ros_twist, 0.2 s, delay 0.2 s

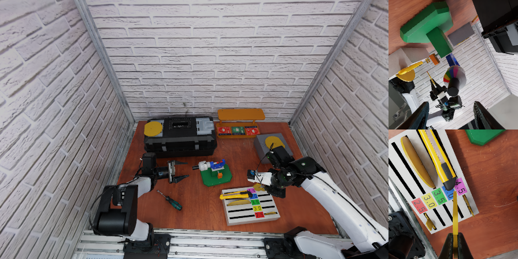R 195 -214 181, 12 10 -99, 95 -29 9, 4. L 294 149 143, 26 -95 -19, 84 13 53, 54. Camera -91 82 894, 65 3 -76, 3 -100 -2

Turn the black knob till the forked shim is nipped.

right_twist: {linear: {x: 0.077, y: 0.110, z: 0.055}, angular: {x: 0.28, y: -0.19, z: -0.61}}
right_gripper: {position: 0.000}
left_twist: {linear: {x: 0.000, y: 0.000, z: 0.000}, angular: {x: 0.00, y: 0.00, z: 0.00}}
left_gripper: {position: 0.055}
